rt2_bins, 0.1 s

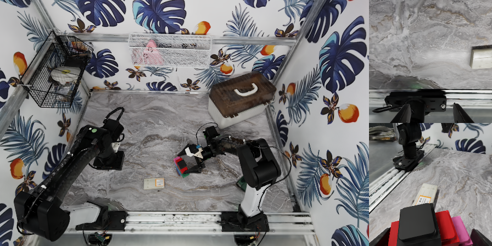R 229 -37 109, -32 91 -28, 94 33 -1, 85. L 178 248 171, -5 2 -100, 0 -100 -2, 49. Camera -123 -25 946, 57 -2 -82, 1 -100 2

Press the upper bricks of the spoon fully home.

0 128 128 128 128 128 128 22 128 128 128 128 128 128 119
